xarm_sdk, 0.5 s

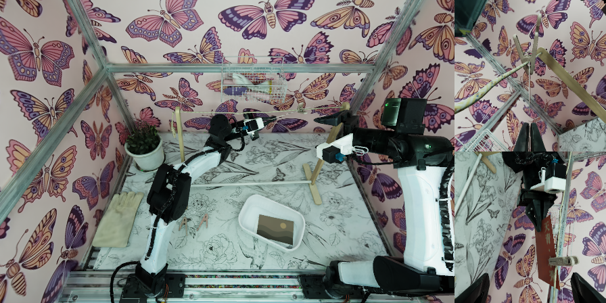R 310 -205 441, 60 68 -43, 39 22 89, 80. L 440 -98 385, 11 -94 31, -66 -30 -69, 1. Camera -117 57 865, 65 0 -76, 1 -100 0
right.set_servo_cartesian([309.8, -205.3, 440.8, 115.5, -7.6, 134.7])
right.set_gripper_position(738)
left.set_servo_cartesian([439.9, -97.5, 385.2, -65.9, -41.1, 170.5])
left.set_gripper_position(9)

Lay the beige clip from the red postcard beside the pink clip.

right.set_servo_cartesian([335.8, -208.2, 476.9, 111.3, -6.2, 136.9])
right.set_gripper_position(736)
left.set_servo_cartesian([452.8, -96.2, 386.9, -68.7, -32.6, 172.8])
left.set_gripper_position(0)
